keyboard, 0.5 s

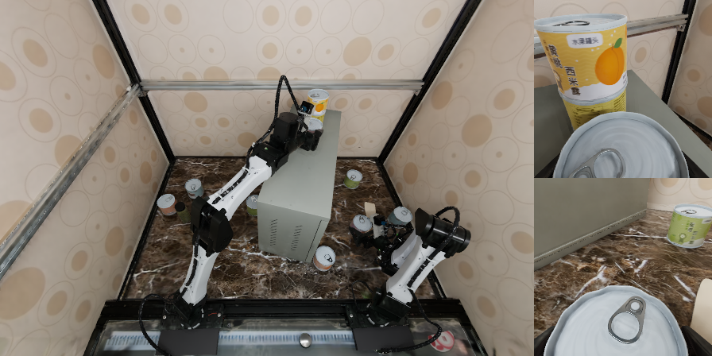R 404 834 451, -40 27 88, 91 2 41, 92. L 157 478 636, 60 17 78, 79 0 -61, 74. Camera 872, 1 76 65, 100 -1 0

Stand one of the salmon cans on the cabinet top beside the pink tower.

R> a1 r3 x31 L> a2 r6 s2 l1 z18
